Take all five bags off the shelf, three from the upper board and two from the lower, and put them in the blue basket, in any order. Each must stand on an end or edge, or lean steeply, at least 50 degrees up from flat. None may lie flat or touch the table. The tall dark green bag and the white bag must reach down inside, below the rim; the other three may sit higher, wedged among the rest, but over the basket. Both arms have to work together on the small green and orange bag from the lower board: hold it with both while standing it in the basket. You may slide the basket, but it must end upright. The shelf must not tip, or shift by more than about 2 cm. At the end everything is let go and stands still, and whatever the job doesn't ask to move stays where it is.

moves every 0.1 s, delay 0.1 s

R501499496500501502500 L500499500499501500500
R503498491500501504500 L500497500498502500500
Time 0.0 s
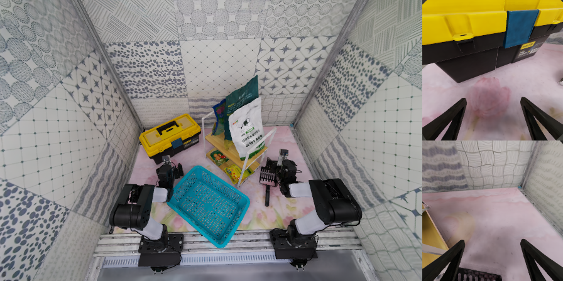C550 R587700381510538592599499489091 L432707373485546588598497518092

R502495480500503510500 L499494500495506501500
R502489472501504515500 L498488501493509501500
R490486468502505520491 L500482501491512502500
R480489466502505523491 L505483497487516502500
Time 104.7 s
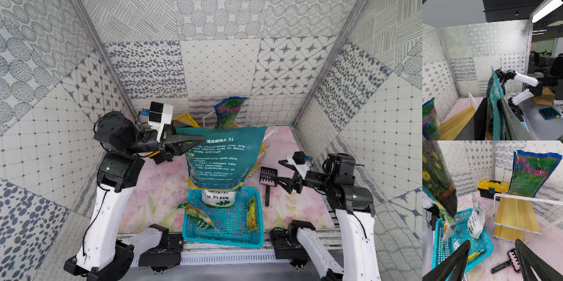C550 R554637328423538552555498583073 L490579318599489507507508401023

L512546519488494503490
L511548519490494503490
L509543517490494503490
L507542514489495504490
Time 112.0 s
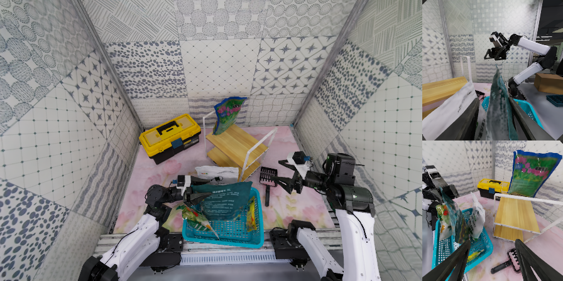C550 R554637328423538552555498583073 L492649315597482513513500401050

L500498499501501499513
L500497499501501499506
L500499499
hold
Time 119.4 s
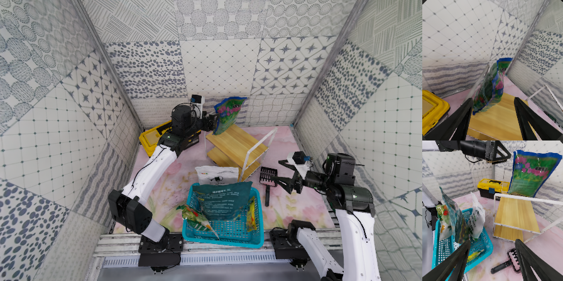C550 R554637328423538552555498583073 L493620390558518579581473447071

hold
hold
hold
hold
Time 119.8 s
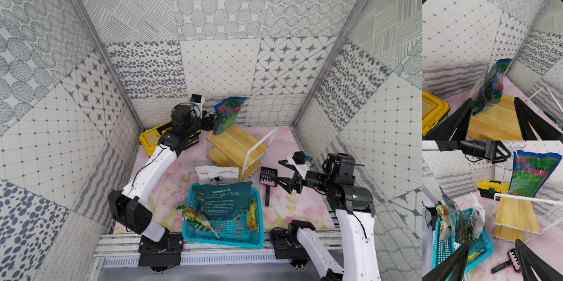C550 R554637328423538552556498583073 L493620390558518579581474447071

L503501502
L504500504
L510500511
L514499517
L519499524
L522501528
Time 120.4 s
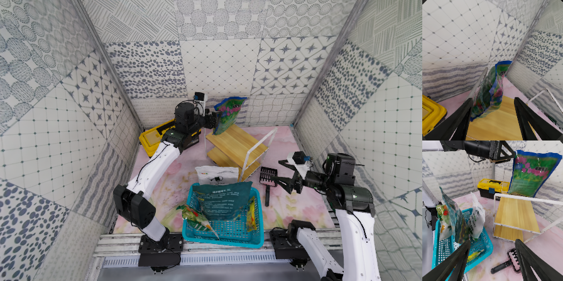C550 R554637328423538552556498583073 L498619395559517579580474446071

L521502528
L518503526
L514504523
L512504521
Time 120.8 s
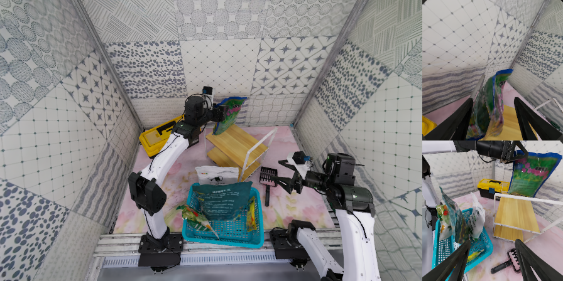C550 R554637328423538552556498583073 L505619404560516578579474445071

L506504513499498502500
L502506507498498502500
L498505502498498502460
L497503502499498501460
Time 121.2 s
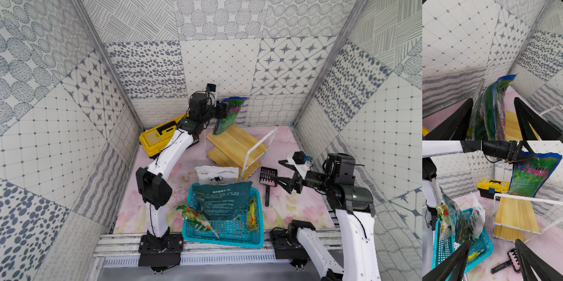C550 R554637328423538552556498583073 L507619407560517578579474445051

L497503502499498501460
L497504502499498501468
L497504502500498501473
L497503502500498501475
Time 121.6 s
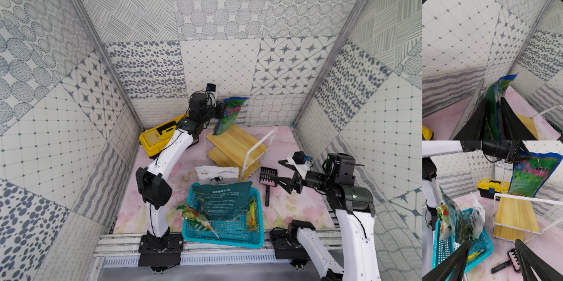C550 R554637328423538552556498583073 L508619407560517578579474445026

L497503502500498501475
L498503502500498501475
L498503502
L497503502
L498500501
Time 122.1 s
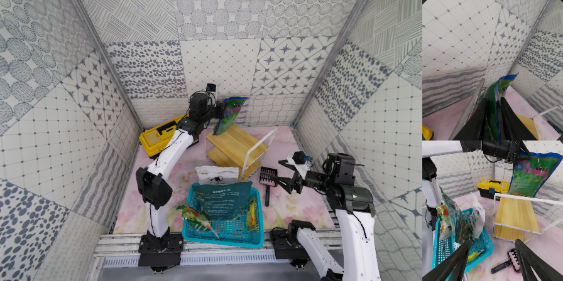C550 R554637328423538552556498583073 L508619407559517579580474446026

L499497500
L500489497
L501481495
L505475487
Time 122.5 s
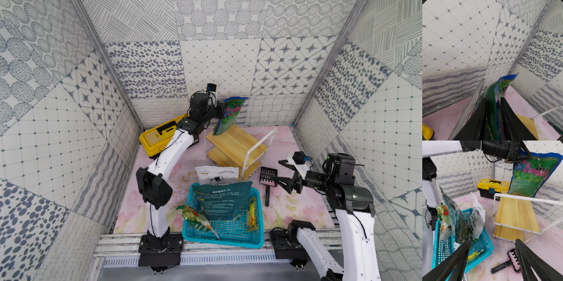C550 R554637328423538552556498583073 L508619407558519579581474447026

L508470479
L510470475502502499490
L510470475503503497490
L508469477504504496490
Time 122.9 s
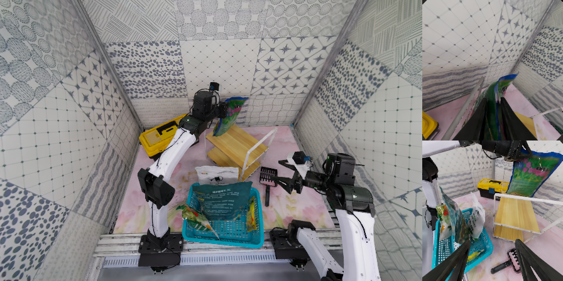C550 R554637328423538552556498583073 L510618405554523581584476451025

L508469477504505495490
L508468475504505495490
L508467473504506495490
L509466471504506494490
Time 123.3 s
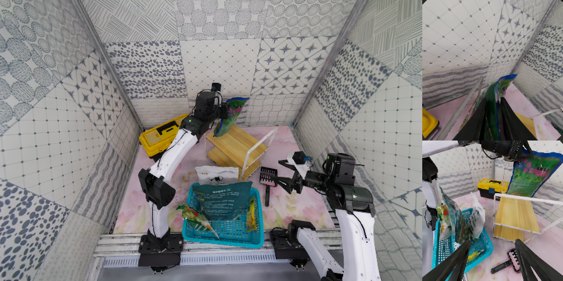C550 R554637328423538552556498583073 L511618404552524582585477453025

L508466472503507494490
L506466474504507494490
L504466477504507493490
L504466478504507493490
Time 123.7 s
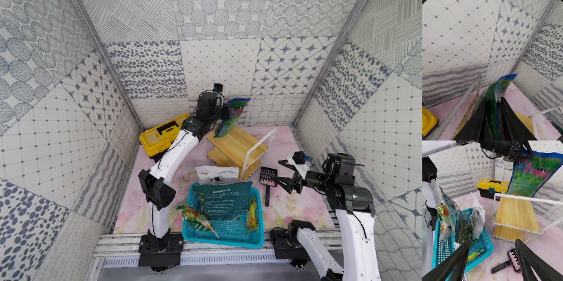C550 R554637328423538552556498583073 L512618402552525582585477453025

L504466478504507493490
L504466478504507493490
L503466480504506493490
L503467485505505493490
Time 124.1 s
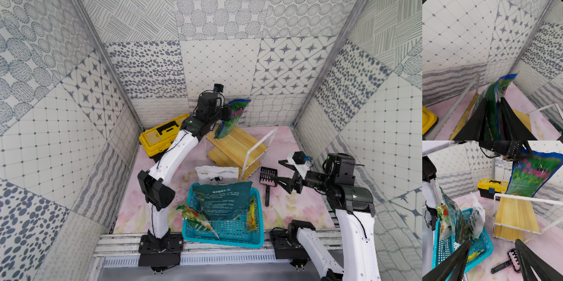C550 R554637328423538552556498583073 L513617399555527579584476451025

L500468492507503493490
L497470498508500494490
L495471502509498494490
L495473503508498495490
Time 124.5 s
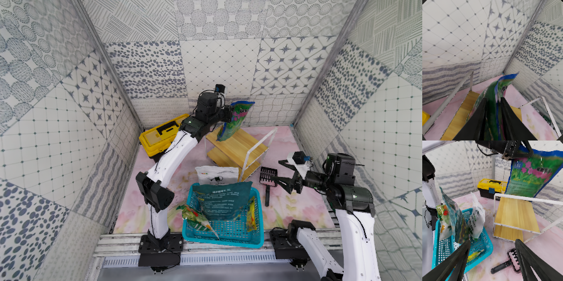C550 R554637328423538552556498583073 L514615396559526577581474447025

L495477504508498496490
L497484504506498497490
L498493504503498499490
L499501503
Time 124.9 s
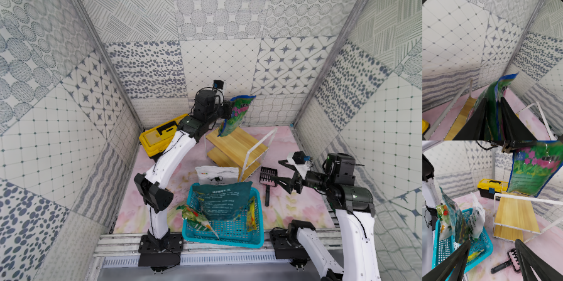C550 R554637328423538552556498583073 L514608396559518578580474446025

L500505503
L500507503
L501507503
L501507502
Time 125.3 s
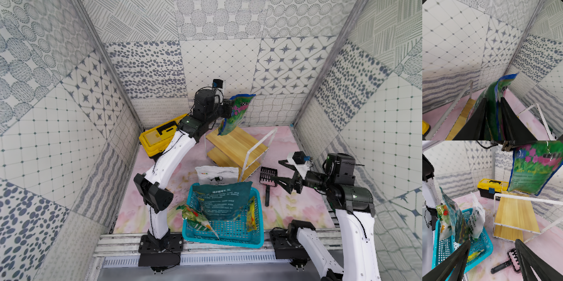C550 R554637328423538552556498583073 L514608396559518579580474446025

L502506502
L501506502
L501506502
L502507502
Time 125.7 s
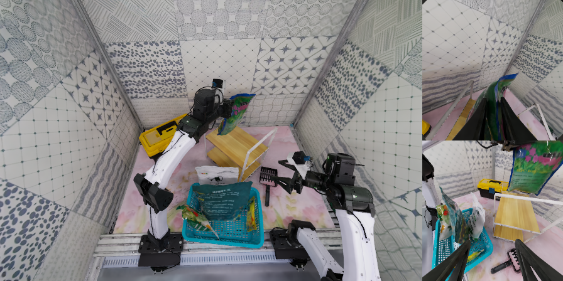C550 R554637328423538552556498583073 L513607396558517579580474447025

L502508501
L502508502
L502507502
L502507502
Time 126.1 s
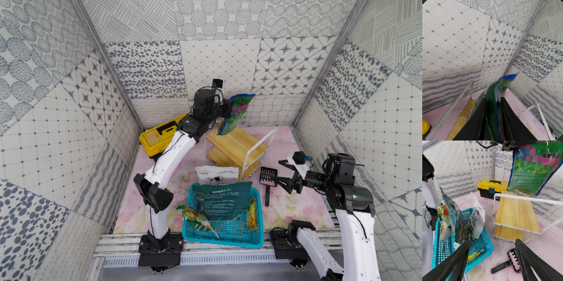C550 R554637328423538552556498583073 L513608396558518579580474447025

L502506502
L502505502
L502504501
L501502501
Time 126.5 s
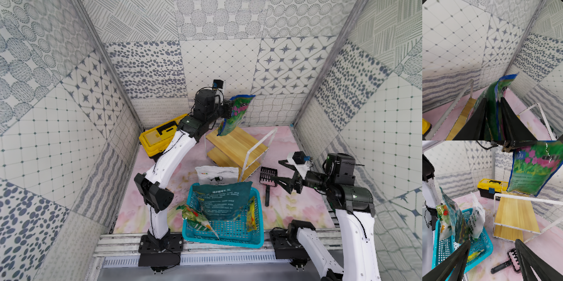C550 R554637328423538552556498583073 L514609396558519579581474447025

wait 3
L498496498
L496494496
L491486491
L486478486
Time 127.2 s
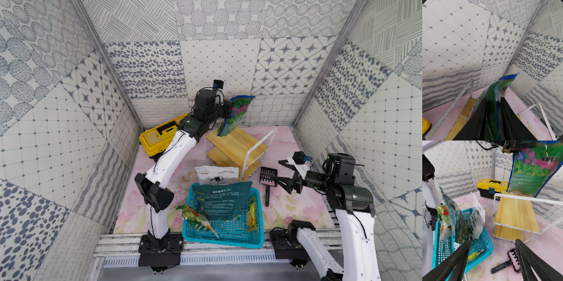C550 R554637328423538552556498583073 L514609396558520579581474447025

L481465475502502498490
L477456465504503498490
L476450454505505497490
L475441444506507496490
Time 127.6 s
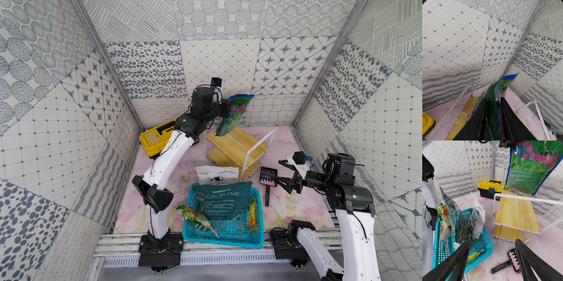C550 R554637328423538552556498583073 L510604391559521578580475446025

L480449453506506496490
L482450451507507495490
L485457448506508496490
L487462443504509497490
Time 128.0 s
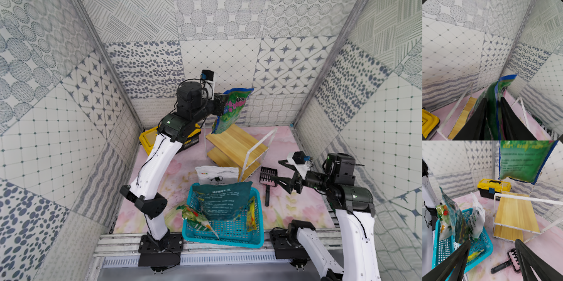C550 R554637328423538552556498583073 L505589380562513577577475442025

L488460437505510497490
L486457434506511497490
L484457433506510496490
L484463437505510497490
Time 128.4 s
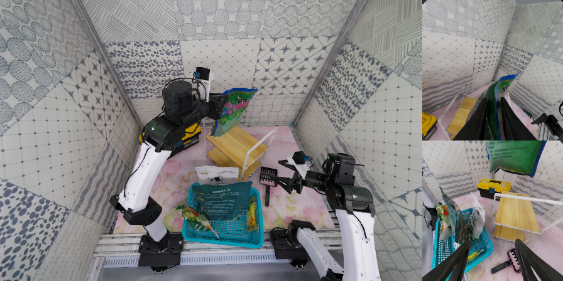C550 R554637328423538552556498583073 L503577363569507572571476434025

L486471442504509498490
L489481452502508499490
L491489455501507500490
L492493456501507501490
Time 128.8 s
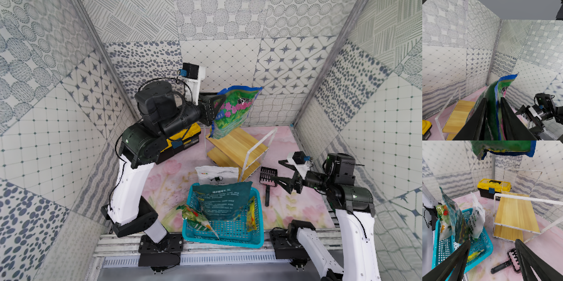C550 R554637328423538552556498583073 L500568347575501566565478427025

L492493458501507501490
L490493456501507501490
L489493455501507500490
L490496458500506501490
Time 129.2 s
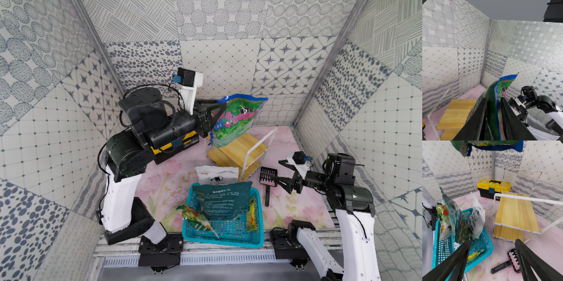C550 R554637328423538552556498583073 L500565333581500559557479421025

L490500457499507502490
L492503459499506503490
L494508464498506504490
L496514464498506506490
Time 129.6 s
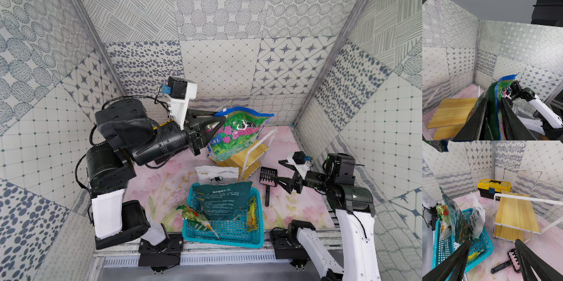C550 R554637328423538552556498583073 L500563317587500549548479415025

L497517465498506507490
L498517469498505507490
L503523472497505509490
L507529474497505511490
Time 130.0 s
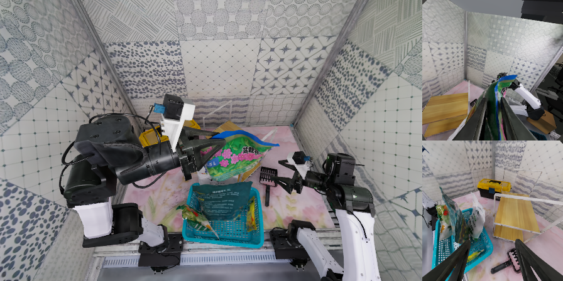C550 R554637328423538552556498583073 L499565304592504539539480410025

L510531478497504512490
L513535478497504513490
L515536479498503513490
L514535480498503512490
